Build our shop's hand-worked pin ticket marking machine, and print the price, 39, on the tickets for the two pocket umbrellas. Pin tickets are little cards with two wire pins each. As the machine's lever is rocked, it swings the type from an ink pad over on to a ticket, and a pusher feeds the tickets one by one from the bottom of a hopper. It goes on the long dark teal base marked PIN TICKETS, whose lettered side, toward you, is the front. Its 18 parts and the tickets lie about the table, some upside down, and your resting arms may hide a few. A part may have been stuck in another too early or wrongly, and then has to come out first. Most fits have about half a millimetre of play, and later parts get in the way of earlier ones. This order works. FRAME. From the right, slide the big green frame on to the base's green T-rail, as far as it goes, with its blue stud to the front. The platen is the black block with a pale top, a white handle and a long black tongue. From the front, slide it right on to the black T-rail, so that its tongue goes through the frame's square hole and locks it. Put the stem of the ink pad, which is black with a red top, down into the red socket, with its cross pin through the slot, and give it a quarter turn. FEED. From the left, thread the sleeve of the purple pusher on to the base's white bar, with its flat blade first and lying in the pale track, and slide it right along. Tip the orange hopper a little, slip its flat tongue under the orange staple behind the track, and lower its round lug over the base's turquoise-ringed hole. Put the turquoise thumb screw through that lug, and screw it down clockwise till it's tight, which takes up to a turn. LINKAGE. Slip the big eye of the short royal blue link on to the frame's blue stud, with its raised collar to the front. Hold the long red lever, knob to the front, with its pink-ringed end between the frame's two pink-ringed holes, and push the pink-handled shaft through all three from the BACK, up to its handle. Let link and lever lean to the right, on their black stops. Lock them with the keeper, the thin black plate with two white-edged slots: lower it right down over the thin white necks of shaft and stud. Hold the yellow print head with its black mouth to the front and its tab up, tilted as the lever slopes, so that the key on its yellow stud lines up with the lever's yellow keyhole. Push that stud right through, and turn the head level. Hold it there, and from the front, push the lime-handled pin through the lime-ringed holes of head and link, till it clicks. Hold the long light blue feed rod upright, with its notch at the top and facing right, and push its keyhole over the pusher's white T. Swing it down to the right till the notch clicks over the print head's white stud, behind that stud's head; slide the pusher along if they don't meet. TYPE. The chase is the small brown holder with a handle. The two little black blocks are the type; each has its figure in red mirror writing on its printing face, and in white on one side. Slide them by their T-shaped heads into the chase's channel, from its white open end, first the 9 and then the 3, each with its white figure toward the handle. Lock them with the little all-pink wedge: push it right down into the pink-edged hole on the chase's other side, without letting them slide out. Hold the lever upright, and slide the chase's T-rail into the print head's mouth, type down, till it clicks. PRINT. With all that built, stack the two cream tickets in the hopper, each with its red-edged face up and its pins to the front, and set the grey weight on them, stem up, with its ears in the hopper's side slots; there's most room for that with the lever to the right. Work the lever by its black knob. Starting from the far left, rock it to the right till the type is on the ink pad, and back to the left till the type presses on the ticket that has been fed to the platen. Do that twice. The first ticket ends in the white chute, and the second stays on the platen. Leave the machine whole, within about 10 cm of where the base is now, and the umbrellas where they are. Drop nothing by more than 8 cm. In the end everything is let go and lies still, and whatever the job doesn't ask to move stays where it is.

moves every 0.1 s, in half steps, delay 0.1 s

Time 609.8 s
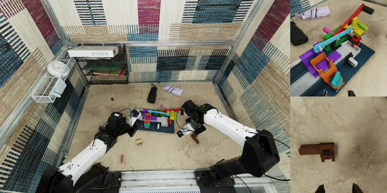C550 R571693340520597515455496589034 L488675346571545555562498422023

R512522487498498494500
R512518487498498494500
R513518484496498493500
R513518484496498493500
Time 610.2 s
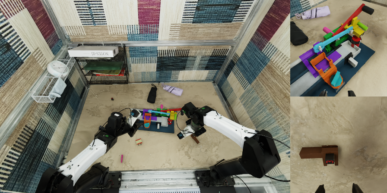C550 R572695339520597515455496589034 L488675346571545555562498422023

R516518481495498491500
R513514484495498494500
R511508488496498493500
R509506489498498494500
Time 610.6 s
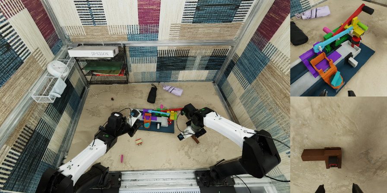C550 R572697339521597515454497589034 L488675346571545555562498422023

R510506487495498494500
R510506487495498494500
R510506487495498494500
R510506487495498494500
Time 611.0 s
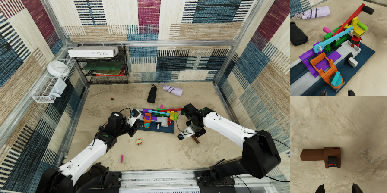C550 R573697338522596515454497589034 L488675346571545555562498422023

R507504489496500495500
R504502492
R502500496
R502500496
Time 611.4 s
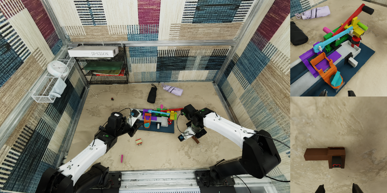C550 R573697337523596514453499588034 L488675346571545555562498422023

hold
hold
hold
hold
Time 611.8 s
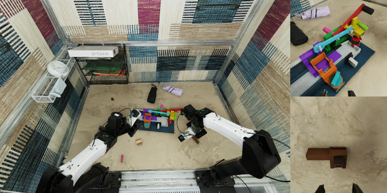C550 R574698337524596513453500588034 L488675346571545555562498422023

R500514506
R499526511503500503500
R500538513
R501540517
R499532517
R499528517
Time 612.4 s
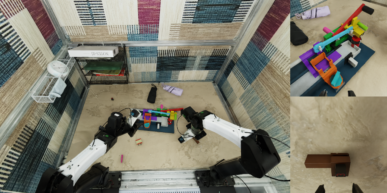C550 R574702337524596513453499588034 L488675346571545555562498422023

R499524514
R499526511498500501500
R501526510
R502526509
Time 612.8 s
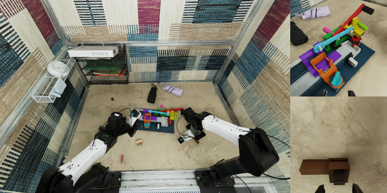C550 R574705337524596514453499588034 L488675346571545555562498422023

R502526506
R502522506
R501516507
R499512508
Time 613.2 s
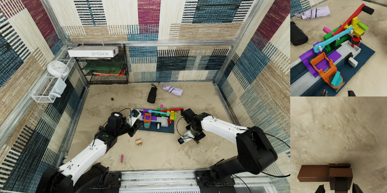C550 R575707337524596514453499588034 L488675346571545555562498422023

R499510508
R498510507
R500510506497500500495
R500508506497500500495
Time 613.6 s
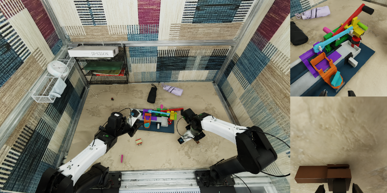C550 R575708338524596513453499588032 L488675346571545555562498422023

R498502504498500501490
R498498504501500502490
R500498503500500500490
R498498501500500500493
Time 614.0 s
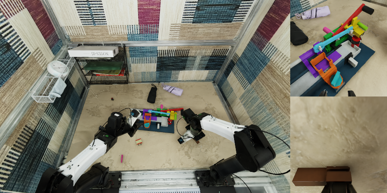C550 R575709338524596513453500588019 L488675346571545555562498422023

hold
hold
hold
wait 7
R500500500500502500495
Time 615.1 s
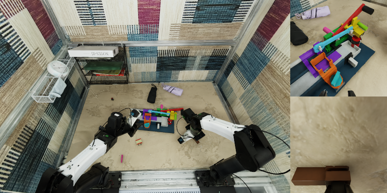C550 R575708338524596513453500588015 L488675346571545555562498422023

R500500500500500500495
R500500500500500500493
R500500500500500500495
R500500500500500500495
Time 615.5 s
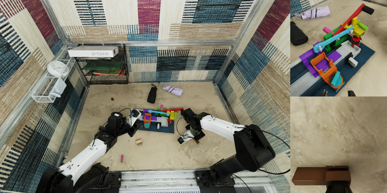C550 R575708338524596513453500588013 L488675346571545555562498422023

R500500500500500500505
hold
hold
hold
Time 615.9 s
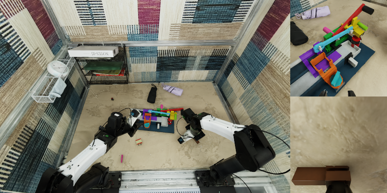C550 R575708338524596513453500588014 L488675346571545555562498422023

R505502503
R511502507
R516502510
R517502511
R517502514
R517502514
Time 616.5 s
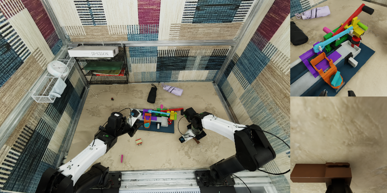C550 R578708339524596512455500589014 L488675346571545555562498422023

R517502514500494500500
R517504514502494499500
R509502511503494500500
R509502511
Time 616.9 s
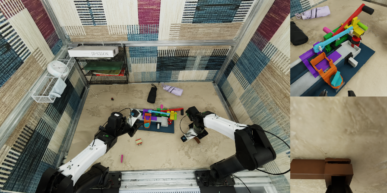C550 R581708340524596512454501589014 L488675346571545555562498422023

R510502512
R510504512
R512504511
R512502511
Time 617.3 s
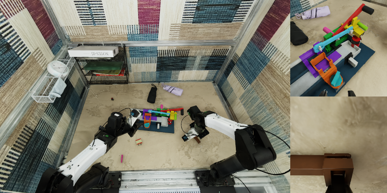C550 R583708341524596512454500589014 L488675346570545555562498422023

R511502509
R504502507
R500502506
R497502505
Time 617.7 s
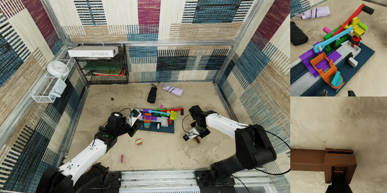C550 R584708342525596512454501589014 L488675346570545555562498422023

R497502505
R497502505
R498502504
hold
